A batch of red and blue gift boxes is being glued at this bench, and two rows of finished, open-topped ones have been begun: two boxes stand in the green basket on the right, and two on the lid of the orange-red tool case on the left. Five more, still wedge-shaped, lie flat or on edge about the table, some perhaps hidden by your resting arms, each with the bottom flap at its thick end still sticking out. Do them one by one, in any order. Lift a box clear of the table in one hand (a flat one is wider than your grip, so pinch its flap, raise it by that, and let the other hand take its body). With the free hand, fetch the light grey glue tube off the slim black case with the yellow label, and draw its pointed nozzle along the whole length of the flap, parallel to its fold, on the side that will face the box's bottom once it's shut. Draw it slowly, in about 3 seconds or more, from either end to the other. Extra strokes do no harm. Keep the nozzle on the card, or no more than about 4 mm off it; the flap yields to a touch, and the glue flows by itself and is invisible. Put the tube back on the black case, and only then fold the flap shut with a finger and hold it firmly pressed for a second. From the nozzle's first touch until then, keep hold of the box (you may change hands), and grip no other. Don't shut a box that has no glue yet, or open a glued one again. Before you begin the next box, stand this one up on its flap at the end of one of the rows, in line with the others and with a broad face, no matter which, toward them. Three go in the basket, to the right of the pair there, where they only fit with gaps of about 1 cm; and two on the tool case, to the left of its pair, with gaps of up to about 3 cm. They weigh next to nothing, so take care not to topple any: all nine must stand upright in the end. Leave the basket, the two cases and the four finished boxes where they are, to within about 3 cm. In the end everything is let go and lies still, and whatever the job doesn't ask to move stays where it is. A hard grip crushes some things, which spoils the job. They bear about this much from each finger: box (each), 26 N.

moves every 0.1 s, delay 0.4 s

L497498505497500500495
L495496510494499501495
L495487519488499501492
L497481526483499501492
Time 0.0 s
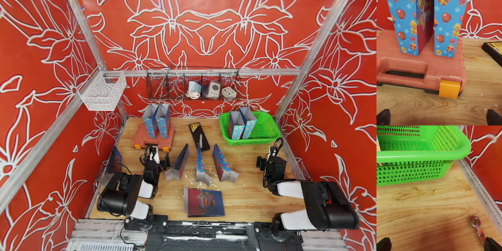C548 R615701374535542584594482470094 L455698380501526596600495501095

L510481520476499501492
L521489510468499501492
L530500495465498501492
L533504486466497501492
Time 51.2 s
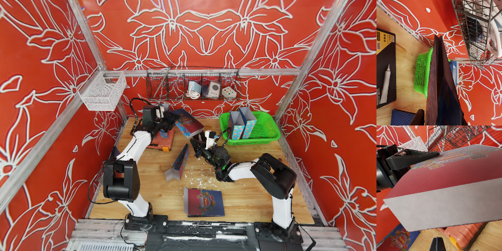C548 R503668381428488568552556565000 L487654408570535562538408508027

R512483491504501504500 L495497505502498501500
R512482491504502504500 L499498502
R512481492504502504500
R510481494505502505500
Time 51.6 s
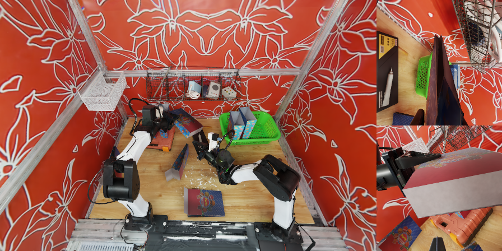C548 R505668379428487568551556565000 L485654409568535565539408509027

R508483496504502504500
R507483497504502504500
R506485498503502504500
R506485498503502503500
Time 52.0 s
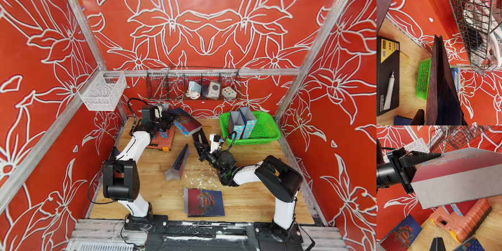C548 R507668377428486568551556565000 L484654410566535566539408509027

R506485498503502503500
R506486498503502503500
R505489499503501503500
R503496500
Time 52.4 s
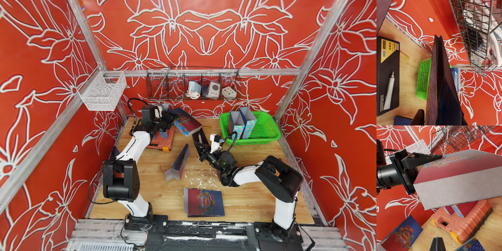C548 R507667377428485568551556566000 L484654410566535566539409509027

hold
R501502501
R500503501
R500503501
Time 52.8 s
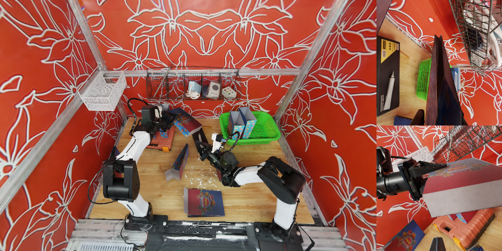C548 R508663376429481568550555567000 L484654410566535566540409508027

R500503501
R500503501
R500503501
R500503501
R500503501
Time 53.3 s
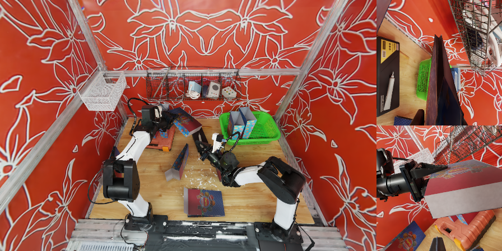C548 R509663376429480568549555567000 L484654410566535566540409508027

R500503501
R502503501497501497540 L496498494502500502500
R504504501495501495540 L491495487504500504500
R508504501491501492540 L483491476507500507500
R511500500489501490519 L475488466510500510500
R512500500488501489511 L473489463510500511500
R513506502486501488500 L472493463510500512500
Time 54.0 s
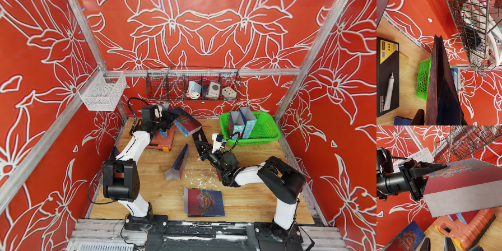C548 R509664376429483568550556566038 L484653410566534566541409506027

R513515502484501485500 L472499463509500513500
R512517503483500485500 L471504464509500513500
R513513503483500485500 L469506465510499514500
R513507503484499485500 L468507465511499515500
